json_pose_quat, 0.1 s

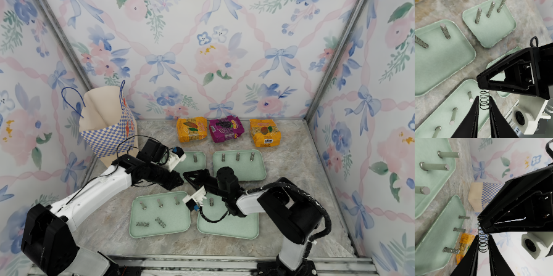R 316 37 154, 45 88 -12, 1 13 99, 17. L 290 64 159, 19 -52 -83, -61 -73 31, 16. Camera -103 -56 878, 64 1 -76, -3 -100 -3
{"right": {"position": [0.316, 0.037, 0.154], "rotation": [0.170, 0.158, 0.731, 0.642], "gripper": 0.017}, "left": {"position": [0.290, 0.064, 0.159], "rotation": [0.228, 0.912, -0.290, 0.178], "gripper": 0.016}}

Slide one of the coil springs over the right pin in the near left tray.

{"right": {"position": [0.316, 0.037, 0.153], "gripper": 0.000}, "left": {"gripper": 0.033}}
